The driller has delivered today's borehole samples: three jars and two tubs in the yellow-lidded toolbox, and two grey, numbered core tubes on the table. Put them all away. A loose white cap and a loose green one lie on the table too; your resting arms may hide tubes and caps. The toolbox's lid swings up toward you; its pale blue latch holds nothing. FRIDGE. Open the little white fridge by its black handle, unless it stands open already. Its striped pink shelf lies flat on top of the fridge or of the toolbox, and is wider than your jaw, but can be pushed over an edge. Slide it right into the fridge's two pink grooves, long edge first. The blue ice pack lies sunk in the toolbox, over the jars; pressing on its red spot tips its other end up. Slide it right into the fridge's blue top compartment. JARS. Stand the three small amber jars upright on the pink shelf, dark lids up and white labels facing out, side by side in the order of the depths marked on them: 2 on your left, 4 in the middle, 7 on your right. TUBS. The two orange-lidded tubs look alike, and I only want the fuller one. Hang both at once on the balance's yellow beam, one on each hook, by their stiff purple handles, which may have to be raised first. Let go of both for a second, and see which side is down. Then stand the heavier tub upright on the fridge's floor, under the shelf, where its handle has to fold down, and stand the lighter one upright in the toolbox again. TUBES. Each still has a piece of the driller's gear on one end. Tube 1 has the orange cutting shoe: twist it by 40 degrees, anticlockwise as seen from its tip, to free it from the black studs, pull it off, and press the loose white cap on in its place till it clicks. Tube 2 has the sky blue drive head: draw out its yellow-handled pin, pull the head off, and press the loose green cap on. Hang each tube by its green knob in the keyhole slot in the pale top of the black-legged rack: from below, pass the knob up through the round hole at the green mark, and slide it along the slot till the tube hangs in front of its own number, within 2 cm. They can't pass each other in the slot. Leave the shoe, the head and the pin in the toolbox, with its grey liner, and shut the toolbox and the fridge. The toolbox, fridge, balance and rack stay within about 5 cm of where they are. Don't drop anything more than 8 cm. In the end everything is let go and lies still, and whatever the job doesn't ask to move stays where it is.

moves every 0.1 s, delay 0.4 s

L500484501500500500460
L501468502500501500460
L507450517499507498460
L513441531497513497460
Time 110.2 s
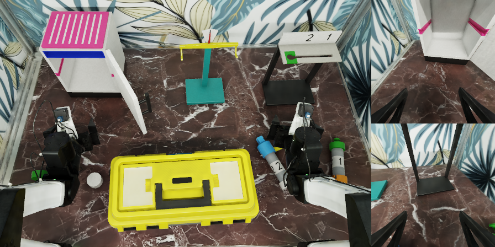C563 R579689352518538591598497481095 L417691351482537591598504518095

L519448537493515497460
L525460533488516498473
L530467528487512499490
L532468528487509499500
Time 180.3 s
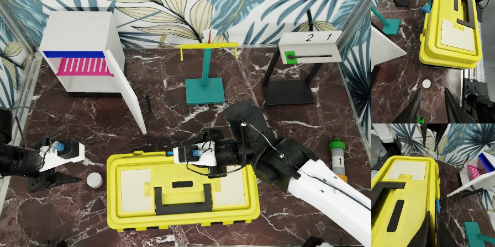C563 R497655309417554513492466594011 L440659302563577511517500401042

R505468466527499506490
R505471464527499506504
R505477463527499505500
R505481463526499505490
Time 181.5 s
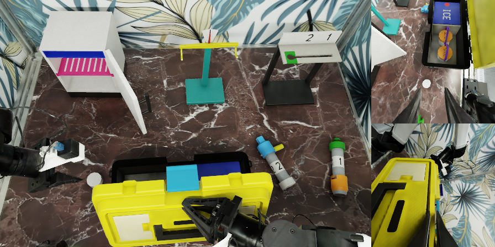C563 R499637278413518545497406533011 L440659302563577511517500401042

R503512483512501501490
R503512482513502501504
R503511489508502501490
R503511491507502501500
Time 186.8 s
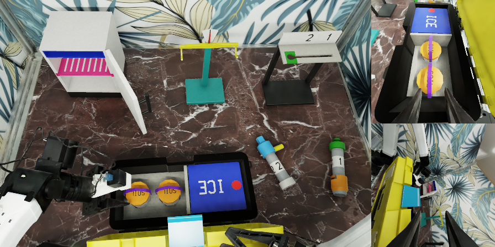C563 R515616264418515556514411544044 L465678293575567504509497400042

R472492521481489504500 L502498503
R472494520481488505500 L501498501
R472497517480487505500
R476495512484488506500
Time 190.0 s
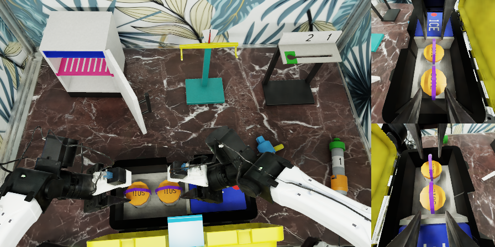C563 R497678297428569495497505600044 L466677295576565507509499400042

R492491502505495506500
R492491502505495505500
R492491502505495505500
R492491502504496505500
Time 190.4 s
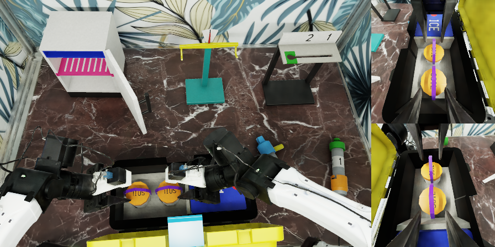C563 R496678297427568495497504600044 L466677295576565507509499400042

R493491501504496505500
R495492501503497504500
R497494501502498503500
R498496501
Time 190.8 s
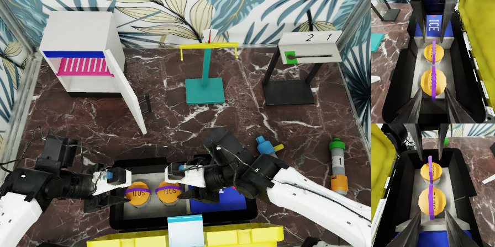C563 R495679297426567495496503600044 L466677295576565507509499400042

R499497501
R500498501
R500498501
R500498501
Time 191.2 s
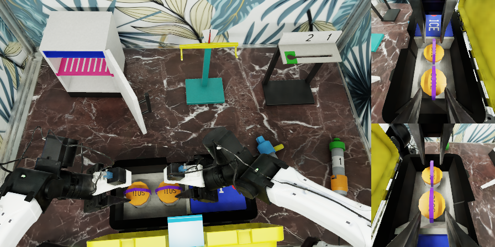C563 R494677297424565494493500600044 L466677295576565507509499400042

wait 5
R501500500500500499460 L500500500500500500460
R501500500500500499460 L500500500500500500460
R501500500500500499479 L500500500500500500480
R501501500500500499494 L500500500500500500494
R501501500500500500495 L500500500500500500494
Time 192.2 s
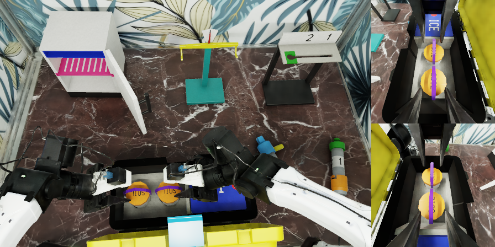C563 R494676297424564494492500600032 L466677295576565507509499400031

R501501500500500500495 L500501500500500500494
hold
hold
R500490500502500502495 L500492500505500499494
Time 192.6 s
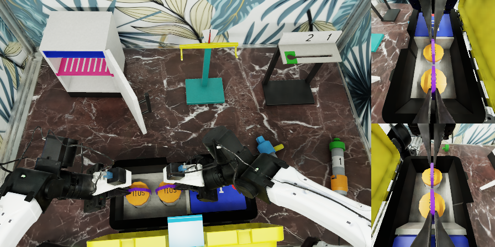C563 R494676297424564494492500600006 L466677295576565506509499400007

R500480500505500504495 L500484501510500499494
R502462500505500505495 L499468501512500498494
R503446501505500504495 L499456502512500498494
R504435501502500501495 L497441504503500499494
R507435500498500497495 L496432504496501501494
R509455497495500495495 L495442501492501501494
R511476494494500494495 L496458495490501501494
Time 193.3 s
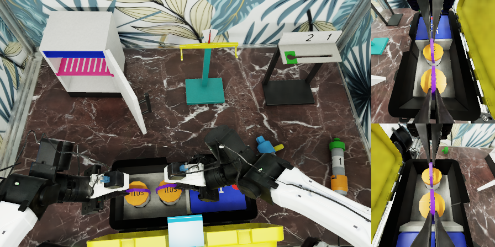C563 R494671297423563495492498600006 L465673294576564511509505401007

R511496497493501493495 L497477491490501500494
R509500500494501494495 L498480492494501499494
R514497516497505498495 L506482507498498498494
R519495528500510501495 L514483521500496496494
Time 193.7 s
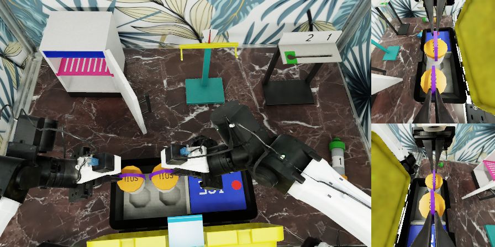C563 R493648298420560497492493599006 L464653297576565511510506401007

R521496532501511502495 L517484528502494496494
R520495532502511504495 L521484537503492496494
R521494533502511505495 L523484544505490496494
R522493536503511506495 L526483549505488496494
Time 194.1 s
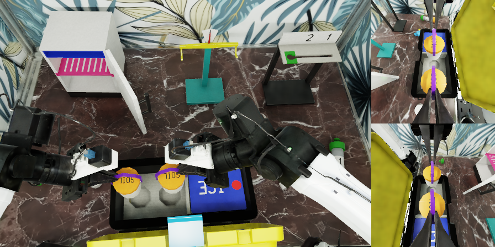C563 R498647300424565497496499600006 L464649296575566507510498401007

R514493525503507505495 L519484541506490497494
R513493525504506506495 L519484543506489497494
R514494528504507506495 L520483546506488498494
R519494536504509506495 L525484551506487498494
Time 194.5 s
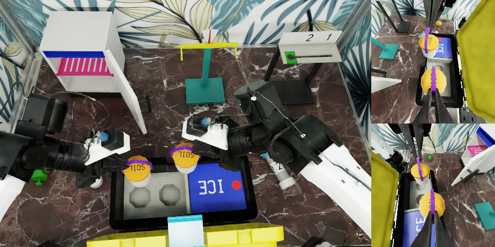C563 R506647312424564509511499599006 L470649304575565509516495401007

R514496529503507505495 L519484543507489498494
R512499529502504505495 L518486544507487498494
R513500532502502505495 L519486547506486499494
R518500539503502505495 L525486553506485499494
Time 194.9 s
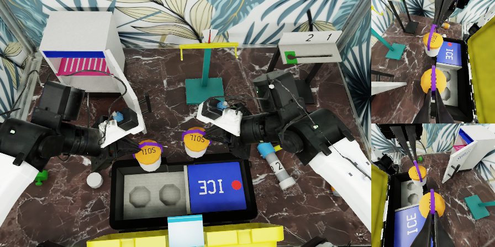C563 R512645320424562519522497598006 L475649313574566515524494403007

R512496530504501505495 L520485545506488499494
R511496528503500504495 L518486545506487499494
R512497530502499504495 L519485547506485499494
R517499536501500503495 L524486554506484499494
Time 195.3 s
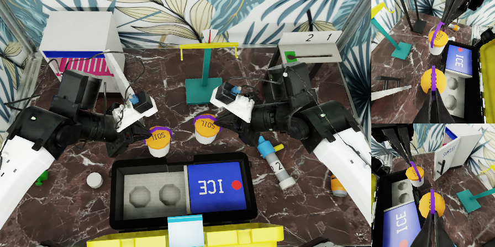C563 R519647330425561525530499595006 L481650323570568521534493406007

R515503527 L519487544507487499494
R515505523497502501495 L518488545507488499494
R515504524496504501495 L518487547507489498494
R520504532495506500495 L523487554508490498494
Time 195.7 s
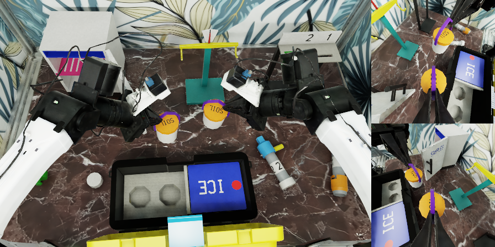C563 R524647340425560528534498594006 L486652333566571526545492411007

R516505525495505500495 L518488544508492498494
R517508524494506499495 L516490543508494497494
R518509526493508498495 L516490544509495497494
R523510533493510497495 L519489550509495496494
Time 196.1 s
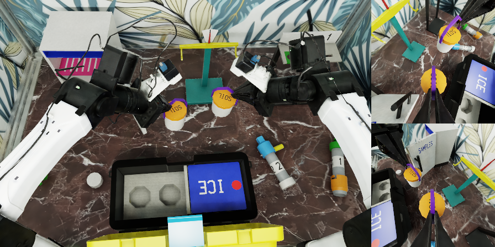C563 R530649350427561531538499592006 L491654344561573531553492416007

R520510526494509497495 L515489541509496496494
R514514521494507498495 L507491537509496496494
R509515518495505499495 L501490533510496496494
R507514521497504500495 L499489536511496496494
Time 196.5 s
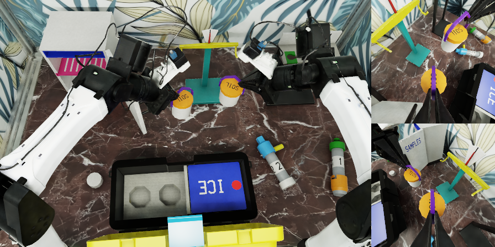C563 R535650359430564533544502590006 L495656354559574533557492418007

R507513519497504500495 L498488536511496496494
R506512517498504500495 L498487533511497496494
R504508515 L499486530511498496494
R503507514501502501495 L499485527511498496494
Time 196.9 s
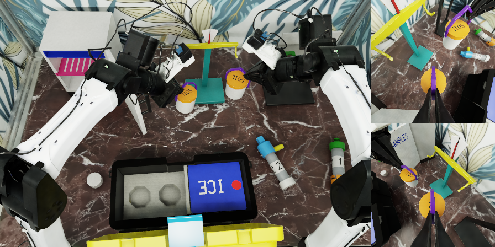C563 R539653366434567534549504587006 L497660360558574534558492419007

R502507515 L500485527511499496494
R502507516 L500486526510499496494
R502507516 L500487525510499496494
R502506515 L500487524510499496494
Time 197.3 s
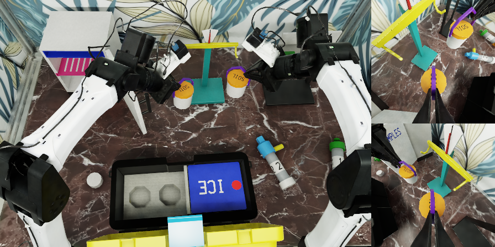C563 R540656369435568534551505586006 L495662364557573536560492420007

R503504512 L502484522510500496494
R503502510 L503484520510500496494
R503501509 L504484518509501496494
R503501508 L504484517509501496494
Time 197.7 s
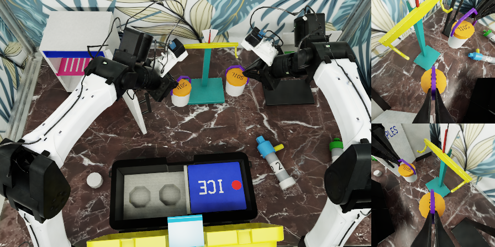C563 R540658372435568534551505586006 L494664367557573538561493421007

R503502508 L504484517509500496494
R503502507 L504484517509500497494
R502502506 L504485516508500497494
R500500504 L503487512507500497494
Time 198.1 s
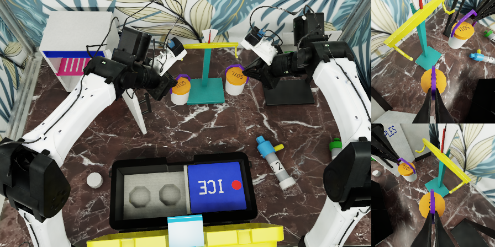C563 R540659373435568534551505586006 L493664368557572538561493421007

R499499502 L502492507504500498494
L501496502
hold
hold
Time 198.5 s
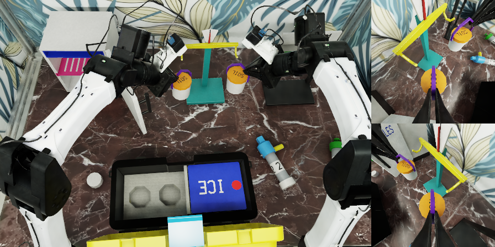C563 R541659374435567536552505585006 L494661371559569542561496421007

hold
R498500505501500500495 L500499505500499500494
R497501510502499500495 L499499511
R496501515 L498501515501498500494
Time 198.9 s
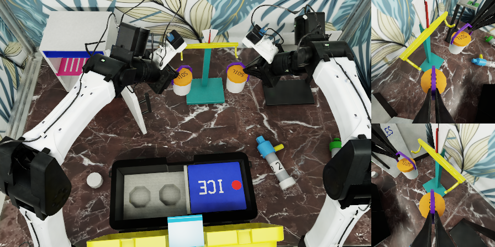C563 R541659375435567536552505585006 L494660372560567544561497421007

R496502516503499500495 L496505516
R496501516 L495508515500498501494
R497501515503499500495 L497506517
R497499516503499500495 L497505515500498500494
R497501513 L498503515
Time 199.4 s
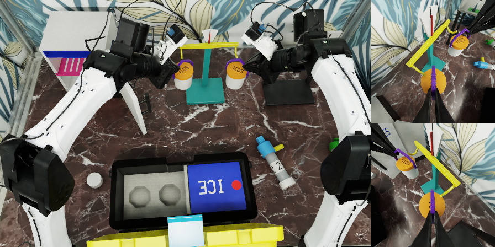C563 R541659379435566537552503585006 L495658376560565546562499421007

R497501509502499500495 L497504510500498500494
R498501503 L498504505
R498501499 L498505500
R498501499 L499505500
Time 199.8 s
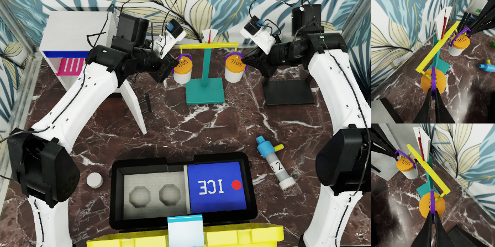C563 R540659385435565540552500585006 L494659382560564548563500422007

R498501499 L499505500
R498504498499499500495 L499508499498499501494
R498507498 L499511499
R498509498498499500495 L499512499497500501494
R498512498497499500495 L499515498496500502494
R498515497496499500495 L499517498496500502494
R499516497496499500495 L499517498496499502494
R499513496496499500495 L499514497496500501494
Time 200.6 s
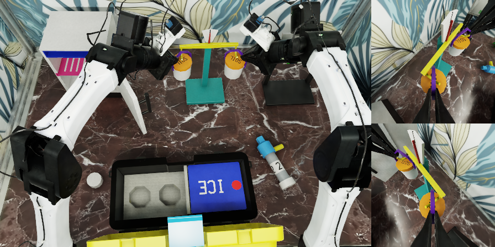C563 R540659386435564540552499585006 L494659384560564549563500423007

R498510496497499500495 L499513497496500501494
R498509496 L498512497497499501494
R498508496 L498512497497499501494
R499508496 L499511497497500501494
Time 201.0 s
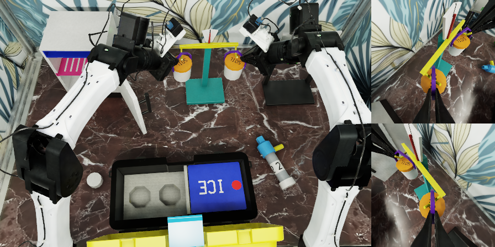C563 R540661387435565540552500585006 L494660384559564548563500423007

R499508496 L499508498
R499506497 L499506498
R499503498 L499506498
L499506498
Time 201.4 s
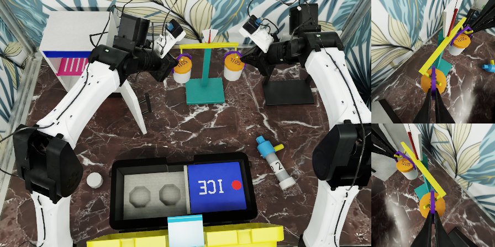C563 R540662387435565539552501585006 L494662384559565548563499423007

L500504499
L499504498
L499504499
L499504498
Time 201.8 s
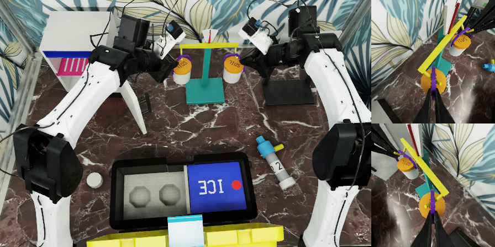C563 R540663386434565538552503585006 L494662384559566547563499423007

L499503498
L499503498
L499503498
L499503498
L499503498
